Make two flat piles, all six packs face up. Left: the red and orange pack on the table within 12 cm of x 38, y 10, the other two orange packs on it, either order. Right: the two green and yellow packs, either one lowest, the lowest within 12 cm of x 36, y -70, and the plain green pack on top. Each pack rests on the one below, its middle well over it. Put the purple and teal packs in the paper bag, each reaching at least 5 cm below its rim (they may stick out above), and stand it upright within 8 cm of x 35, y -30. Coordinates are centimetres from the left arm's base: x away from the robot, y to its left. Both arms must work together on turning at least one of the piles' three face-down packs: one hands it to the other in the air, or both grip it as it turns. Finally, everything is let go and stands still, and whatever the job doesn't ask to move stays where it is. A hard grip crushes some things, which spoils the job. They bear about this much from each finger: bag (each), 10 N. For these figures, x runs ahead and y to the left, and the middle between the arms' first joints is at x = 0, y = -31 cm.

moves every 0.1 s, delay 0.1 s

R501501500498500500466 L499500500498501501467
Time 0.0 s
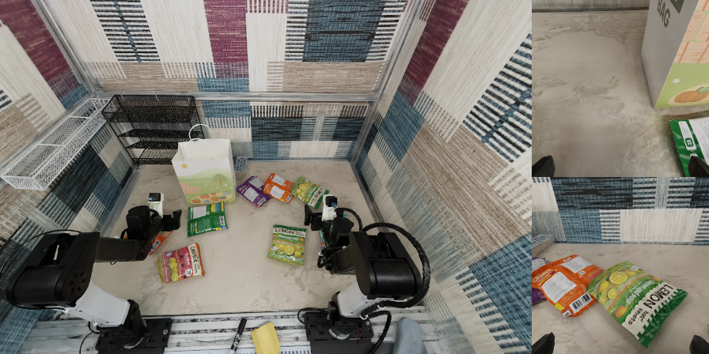C547 R554670374486517598599505513092 L405684374502548588600500498092

R502501501497500500466 L499500500495501501467
R504501503492500499483 L498498501489503502484
R506498505489500498500 L497493504485505504500
R510497508485500497500 L494489504479507506500
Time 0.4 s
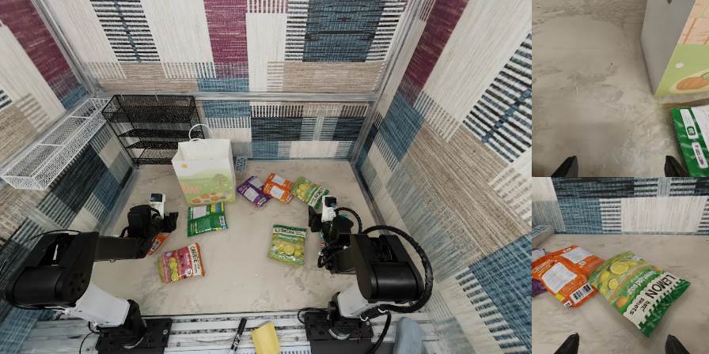C547 R554672374486523596599505513059 L405687373503556583600500497060

R511503508480500497500 L492492500473508507500
R512514506473500497500 L491500493466509507500
R512520503469500497500 L491507486460510508500
R514521501465500497500 L491516480455510508500
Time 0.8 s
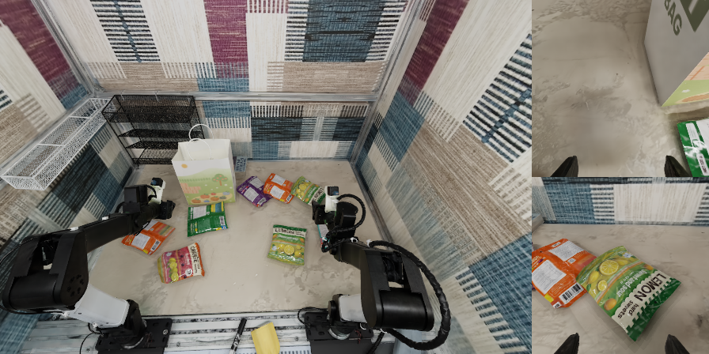C547 R558670378488538592599504512059 L403679379503571571599505490060

R515520499463500497500 L491520475452510508500
R515522498460500497500 L490517471453510508500
R515528495457500496500 L489513470454509509500
R516530491456500496500 L488509469456509509500
